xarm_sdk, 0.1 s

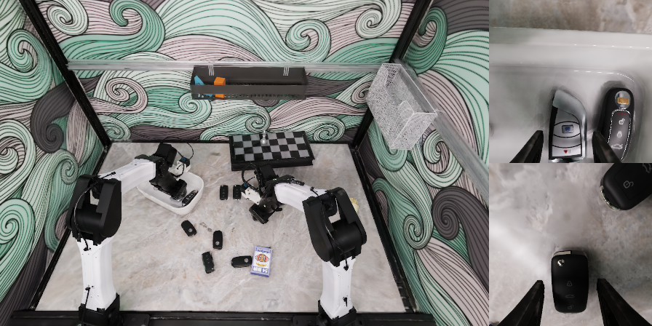R 363 -119 26, 18 22 -96, 74 -67 -2, 50. L 451 194 31, 24 -14 -96, -46 -89 1, 47. Camera -127 -63 887, 65 0 -76, 1 -100 0
right.set_servo_cartesian([362.8, -119.3, 25.8, -179.0, -16.5, 47.6])
right.set_gripper_position(449)
left.set_servo_cartesian([450.9, 194.0, 30.9, 179.3, -16.1, -26.9])
left.set_gripper_position(423)

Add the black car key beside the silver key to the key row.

right.set_servo_cartesian([361.8, -119.3, 17.9, -179.3, -16.8, 47.4])
right.set_gripper_position(459)
left.set_servo_cartesian([452.0, 193.2, 83.1, 179.5, -16.6, -27.0])
left.set_gripper_position(413)
